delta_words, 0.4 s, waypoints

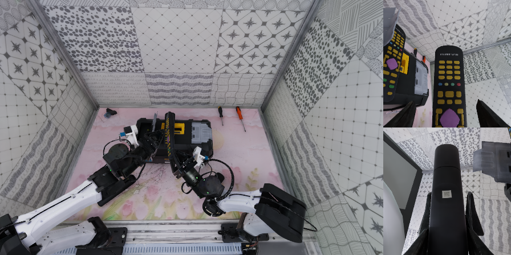R -59 597 323, -66 -33 68, -33 93 14, 46. L -110 575 384, 60 7 80, 30 -94 -14, 73. Camera 896, 2 80 60, 100 -2 0

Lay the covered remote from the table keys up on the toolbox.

R left 1 down 4 tipright 1 close 17 L right 26 down 2 away 31 tipleft 1 open 1
